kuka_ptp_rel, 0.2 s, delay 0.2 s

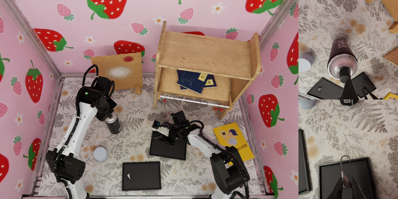R joints 25 104 62 -23 -33 -38, 318 -58 68, 8 64 -77, 94 -29 -14, 18. L joints -17 113 117 -82 0 -63, 395 190 218, 19 -6 -98, 70 -69 18, 0. Camera 0 0 1085, 47 0 -88, -1 -100 0

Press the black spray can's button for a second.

R: PTP_REL {A1 1.85, A2 0.95, A3 1.88, A4 2.57, A5 1.35, A6 7.38}
R: GRIP(0.0)
